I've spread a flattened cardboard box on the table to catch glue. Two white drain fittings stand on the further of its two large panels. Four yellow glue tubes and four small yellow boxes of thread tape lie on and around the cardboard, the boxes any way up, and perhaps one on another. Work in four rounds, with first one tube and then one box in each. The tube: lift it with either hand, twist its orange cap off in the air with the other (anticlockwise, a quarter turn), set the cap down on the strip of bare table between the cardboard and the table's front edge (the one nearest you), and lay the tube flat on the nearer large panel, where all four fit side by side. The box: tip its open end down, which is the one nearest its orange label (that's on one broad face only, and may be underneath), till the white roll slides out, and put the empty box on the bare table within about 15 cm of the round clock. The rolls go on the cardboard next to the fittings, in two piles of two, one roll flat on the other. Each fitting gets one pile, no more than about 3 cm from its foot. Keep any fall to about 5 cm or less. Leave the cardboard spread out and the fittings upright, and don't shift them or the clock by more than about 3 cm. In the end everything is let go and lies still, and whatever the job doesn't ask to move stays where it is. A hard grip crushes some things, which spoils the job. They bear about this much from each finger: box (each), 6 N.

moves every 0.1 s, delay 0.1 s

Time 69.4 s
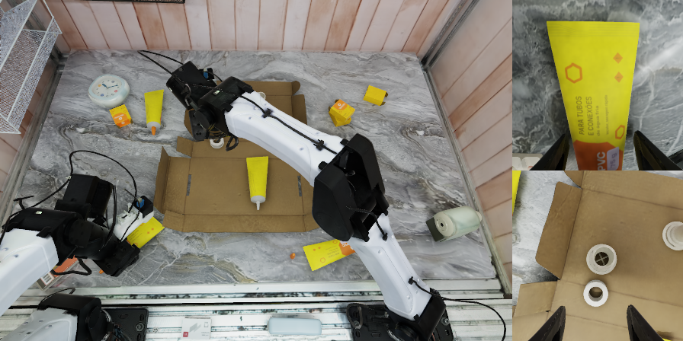C562 R480657358490587548598499521057 L434674286508599509578499438061

hold
hold
hold
hold
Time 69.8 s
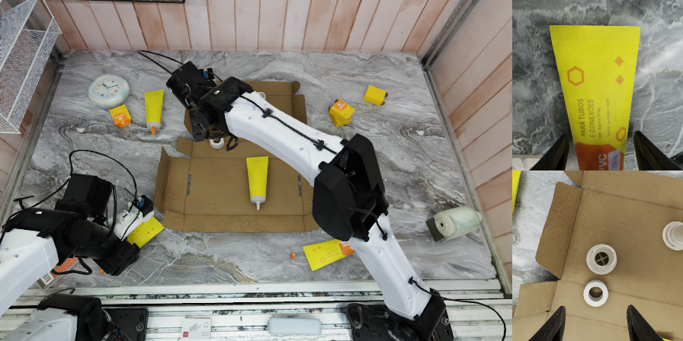C562 R480657358490587548598499521057 L434674287509599510578499438061

R502499500 L500500500500500500472
R504497500501500501500 L500500499500500500472
R512497497 L500500500500500500485
R520495495 L500500500500500500493
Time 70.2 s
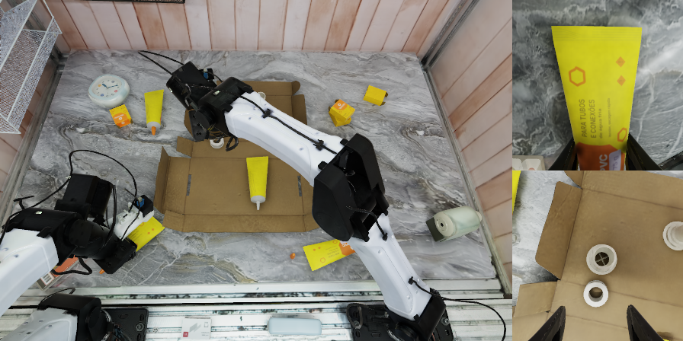C562 R481659357491588547598499521057 L434674287509599510578499438041

R528485494 L500491503502500500493
R530473497504500504500 L500483507504500500493
R534471498505500505500 L498474506504500500490
R536474497505500505500 L497467506503500500490
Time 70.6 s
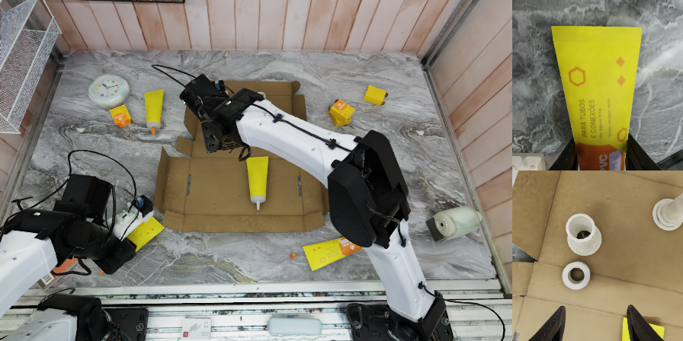C562 R489660353493589546598496522057 L434673287509599511578500438041

R536481495503499504500 L495460504
R534484494503499504500 L495458499
R529486494502499504500 L499462499497500499490
R526487494502498504500 L503467500494499499490
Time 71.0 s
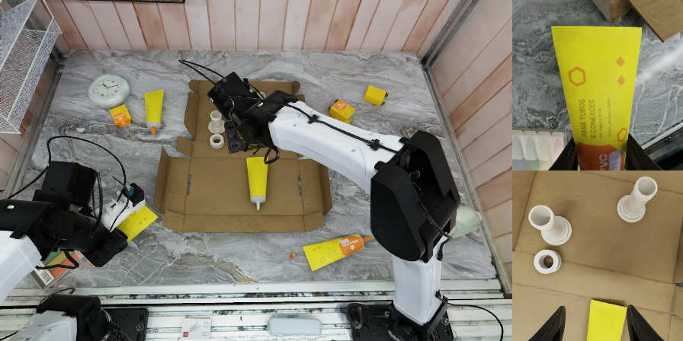C562 R503656350494588548598496520057 L432661289509598515579502439040

R521487495502498504500 L512476506491496498490
R518489495501498504500 L519481513490494497490
R515490496501498504500 L528487520490491496490
R514492496501498503500 L532489525491488495490
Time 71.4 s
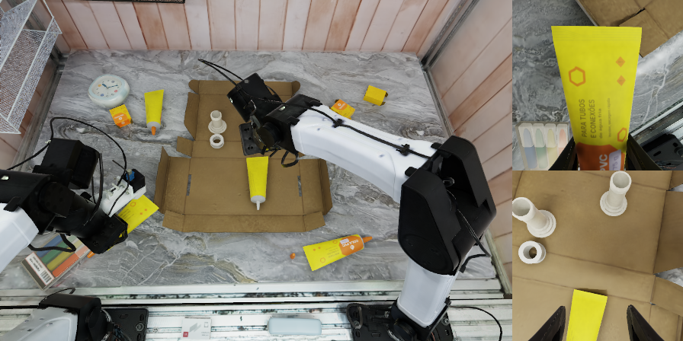C562 R509654348492587548598497521057 L437656293510599504581494441040

R512493496501499503500 L534489528492486494490
R511493496501499503500 L534489528491484494490
R509492496501499503500 L535490528490484494490
R510492496501499503500 L536490528490485494490
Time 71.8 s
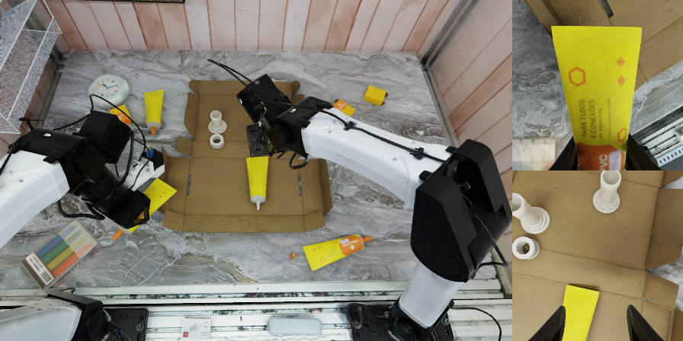C562 R512654347492587549598497521057 L447655302515599496586485452040

R509493497501499503500 L536490527490485493490
R510494497500499503500 L536490525490485493490
R509494497500499503500 L536490524490485493490
R509494496500499503500 L537490523489486492490
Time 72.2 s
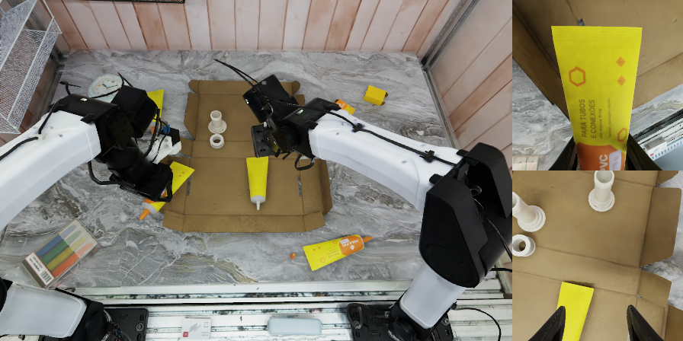C562 R514653347492587549598497521057 L456654311521597491590477463040

R506493493501500503500 L537490523489486492490
R502493491503501504500 L538490522488487492490
R498491485505504506500 L538490521488487492490
R495490479508507507500 L538490520488487491490
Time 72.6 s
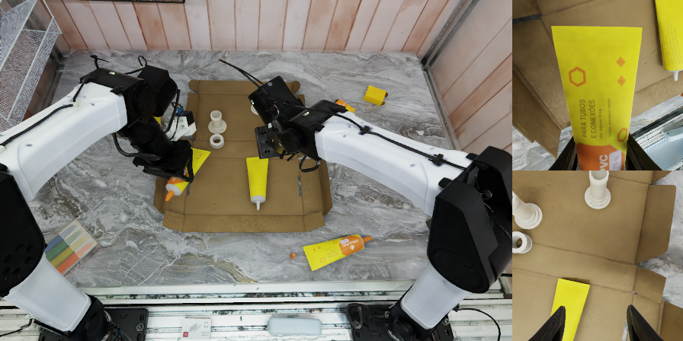C562 R516653345492586550598498520057 L468652322530594486592467479040

R488486472511511509500 L534490517489488492490
R486483471514515511500 L532491514490489492490
R484482473517518513500 L529491510491491493490
R485482475518521513500 L526492508491492494490
